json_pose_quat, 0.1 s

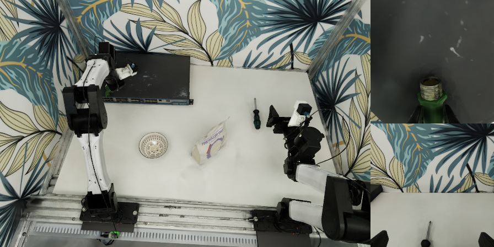R 362 -309 191, 100 7 -4, 6 -100 -4, 93. L 536 375 70, 36 5 -93, -75 -57 -33, 24. Camera -131 46 869, 52 1 -86, 5 -100 2
{"right": {"position": [0.362, -0.309, 0.191], "rotation": [0.038, -0.721, -0.008, -0.692], "gripper": 0.093}, "left": {"position": [0.536, 0.375, 0.070], "rotation": [0.109, -0.873, 0.449, -0.152], "gripper": 0.024}}

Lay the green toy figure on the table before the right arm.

{"right": {"position": [0.359, -0.247, 0.224], "rotation": [0.171, -0.737, -0.076, -0.649]}, "left": {"position": [0.498, 0.331, 0.140], "rotation": [0.028, -0.868, 0.457, -0.190], "gripper": 0.005}}
